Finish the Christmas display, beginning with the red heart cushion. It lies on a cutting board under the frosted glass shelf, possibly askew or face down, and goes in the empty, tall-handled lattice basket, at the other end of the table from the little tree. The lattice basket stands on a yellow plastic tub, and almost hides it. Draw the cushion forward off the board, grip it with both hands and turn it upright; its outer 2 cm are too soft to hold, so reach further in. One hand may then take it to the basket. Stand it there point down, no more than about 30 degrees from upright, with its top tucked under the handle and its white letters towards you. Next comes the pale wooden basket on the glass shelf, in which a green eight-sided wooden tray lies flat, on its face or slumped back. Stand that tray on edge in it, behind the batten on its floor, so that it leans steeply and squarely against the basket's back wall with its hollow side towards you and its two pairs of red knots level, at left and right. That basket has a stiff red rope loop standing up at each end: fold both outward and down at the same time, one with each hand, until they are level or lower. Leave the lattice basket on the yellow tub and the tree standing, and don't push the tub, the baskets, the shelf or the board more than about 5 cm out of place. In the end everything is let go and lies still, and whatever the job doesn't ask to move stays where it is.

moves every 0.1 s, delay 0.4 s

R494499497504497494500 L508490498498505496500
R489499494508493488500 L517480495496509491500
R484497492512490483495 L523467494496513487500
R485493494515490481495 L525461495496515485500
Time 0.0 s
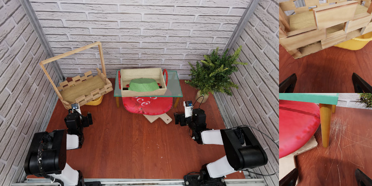C551 R577707382482550585598499521095 L422708375477546586597503524094

R486487496517491480495 L527468491492516483500
R486483496519491479500 L530475485488516482500
R485481495520492479495 L532475482487516481500
R486481495519492479500 L532472480488516480500
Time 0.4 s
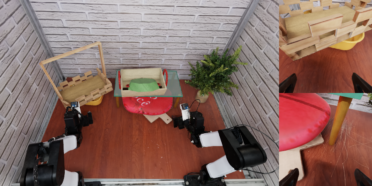C551 R573709378480548585595489529092 L426700374487548587599497517094

R492483498515495485500 L524481483490512485500
R493482499515496485500 L523480482491511485500
R491483497515495484500 L525476480490512484500
R491488496512496486500 L520475485493509487500
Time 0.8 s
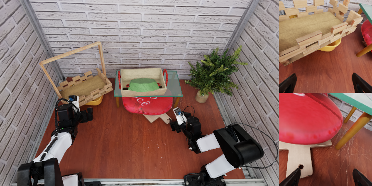C551 R567708375477540589586466538086 L433688372507554584598482503094

R492488496512496485495 L521467484495510486500
R491487497513496484495 L523467480493510485500
R492489497511496486500 L519471483494509486500
R491490498511496485500 L521466481494509485500
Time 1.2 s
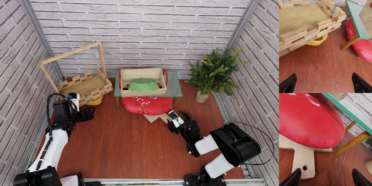C551 R563705373475532591576449539085 L439682368523559577595469495094

R491490498511495484500 L523465478493510484500
R492492498509496486500 L520469480494509486500
R491493499509496484494 L521466479494509485500
R490494500509495482494 L523467476492509483500
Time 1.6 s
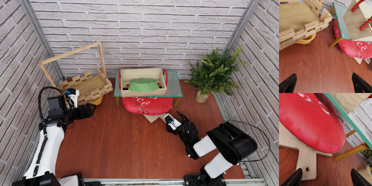C551 R559703372473527592565435538081 L443673365536559572590458490094

R491495500508496485500 L520470479493508485500
R490494502508496484500 L521467479493508484500
R488493503509495483500 L522468477491509483500
R488493504508496485500 L519471480491508485500
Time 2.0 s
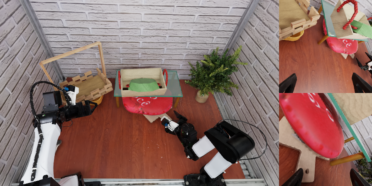C551 R556701371470524592552423537077 L448664360548558566583446486094

R487493505508496484500 L520468478491508484500
R485493504509495483500 L521467475490508482500
R487494504507496485500 L519471477491507484500
R486497503506496483500 L519469477490507483500
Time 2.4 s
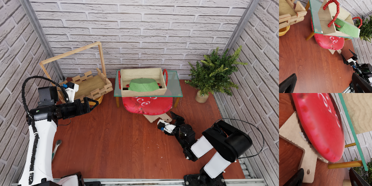C551 R553702370468525592536414536076 L453653355560554559575436484094

R486496503506496484500 L519470477490507483500
R486496502506496484500 L518469478490507484500
R491497503505498488500 L514477482493505487500
R493497503504499490500 L513480484493504488500
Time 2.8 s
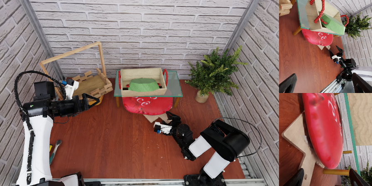C551 R549701370466524591520407532076 L458644351569550552565426484094

R493496503504499491500 L512482485494504489500
R492496503503499492500 L511480486495504489500
R493496503503499493500 L510481488496504490500
R494496503503500494500 L510484489495504491500
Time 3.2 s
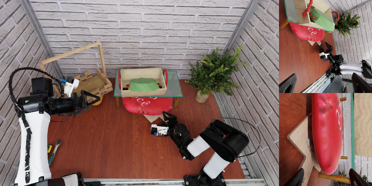C551 R545701369464525590505404528076 L461637346577545545556418487094

R494495503503500495500 L509485490496503492500
R494494503503500495500 L508485490496503492500
R494494503503500496500 L508485490497503492500
R495494503503500496500 L508485491497503493500
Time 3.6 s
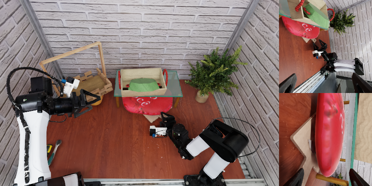C551 R543702369464526589496404526076 L463633344580542542551415489094

R496494503503500498500 L507489493498502494500
R497493504 L505491494498502495500
R497493504 L505492495498502495500
R497493504 L505493495499502495500
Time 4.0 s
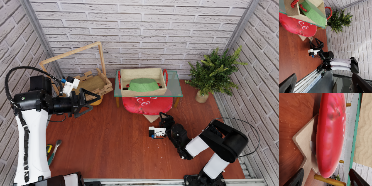C551 R542702369463527589491404525076 L464631342582540540547412491094

R497493504 L505492496500502496500
R498494504 L504493496500502496500
R499497502 L504494496500502497500
L503495497
